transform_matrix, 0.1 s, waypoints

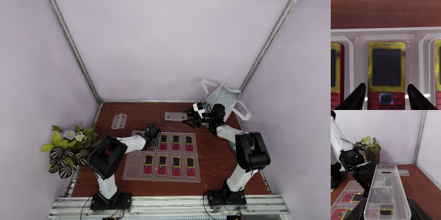R 365 -88 260, 6 100 -1, 100 -6 -2, 54. L 335 114 19, 46 -5 -88, -10 -99 0, 62. Camera -127 56 903, 65 -5 -76, -4 -100 3
right matrix: 0.019 0.998 0.061 0.365 0.005 -0.061 0.998 -0.088 1.000 -0.018 -0.007 0.260; gripper: 0.054
left matrix: 0.879 -0.103 0.465 0.335 -0.090 -0.995 -0.049 0.114 0.467 0.002 -0.884 0.019; gripper: 0.062

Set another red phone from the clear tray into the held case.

right matrix: 0.022 0.998 0.060 0.365 0.006 -0.060 0.998 -0.088 1.000 -0.021 -0.008 0.260; gripper: 0.013
left matrix: 0.890 -0.107 0.444 0.331 -0.104 -0.994 -0.031 0.118 0.444 -0.019 -0.896 0.010; gripper: 0.013
